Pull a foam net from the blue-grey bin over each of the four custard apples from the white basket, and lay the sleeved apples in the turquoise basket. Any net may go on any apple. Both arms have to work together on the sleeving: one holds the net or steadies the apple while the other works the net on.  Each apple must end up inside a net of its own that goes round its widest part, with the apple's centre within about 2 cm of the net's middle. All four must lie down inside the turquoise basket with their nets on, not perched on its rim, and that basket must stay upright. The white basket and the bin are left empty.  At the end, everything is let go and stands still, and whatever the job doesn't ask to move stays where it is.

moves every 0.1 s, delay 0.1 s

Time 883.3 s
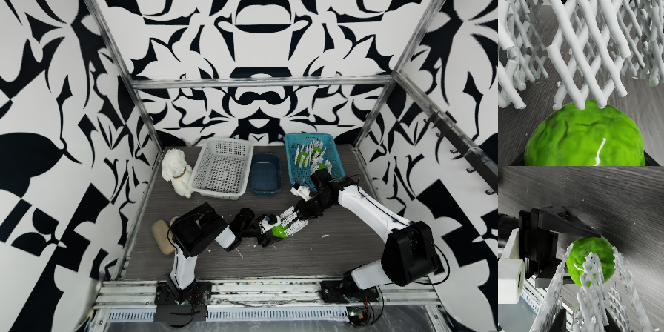C551 R544695343441581492576558529027 L535719340593536513514499401067

R499506498
R500505499
R500503499
hold
hold
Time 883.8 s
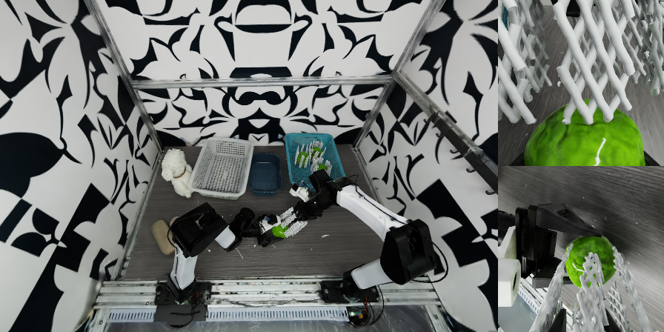C551 R544697342442581490576558531027 L535719340593536513514499401067

hold
hold
R499502502502498500507
R497504504503495500507
R495505504504495500500
R494506504503495500500
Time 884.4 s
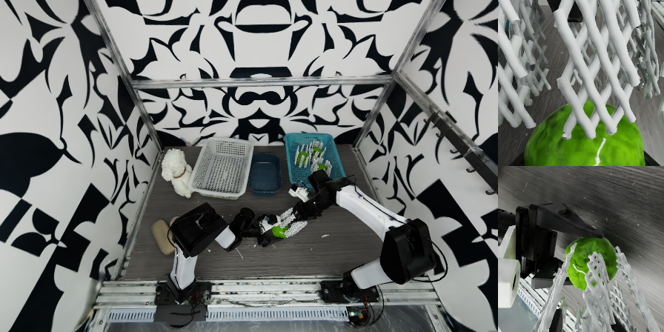C551 R543698342442581489574558534033 L535719340593536513514499401067

R495504504500501500500
R497505504496506499500
R498505503493511499500
R498506502491514499500
R498506501490515498500
